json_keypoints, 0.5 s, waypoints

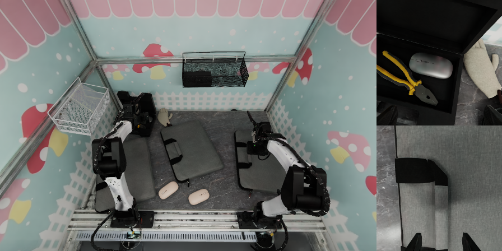R 329 -327 103, 32 -4 -95, -12 -99 0, 42. L 543 344 145, 75 1 -67, 11 -99 11, 89. Camera -124 34 883, 63 1 -77, 1 -100 0
{"right": {"points": [291.3, -322.4, 216.3, 332.9, -296.8, 102.5, 325.6, -358.1, 102.7]}, "left": {"points": [453.2, 342.9, 224.6, 548.7, 290.4, 150.4, 536.6, 398.3, 138.8]}}

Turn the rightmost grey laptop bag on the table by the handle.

{"right": {"points": [291.5, -322.4, 216.4, 332.9, -296.9, 102.5, 325.6, -358.0, 102.7]}, "left": {"points": [455.3, 345.7, 248.7, 548.4, 280.0, 182.0, 560.2, 389.5, 181.6]}}
